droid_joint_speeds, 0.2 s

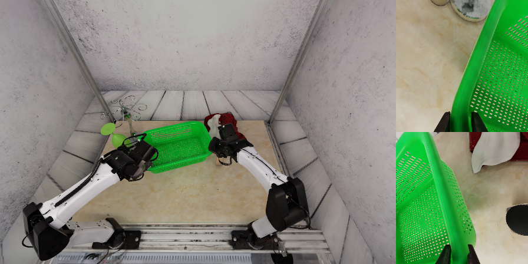R joints 23 87 70 -32 -10 44, 376 -124 191, 54 40 -74, -14 -82 -55, 18. L joints -37 72 66 -63 -27 -77, 266 207 203, 54 18 -82, 64 -72 27, 20. Camera -139 -59 888, 67 1 -75, 0 -100 -1

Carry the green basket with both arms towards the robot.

[0.18, -0.53, -0.58, 0.08, 0.19, 0.20, 1.00, -0.46, -0.29, -0.26, -0.25, -0.18, -0.43, 1.00]
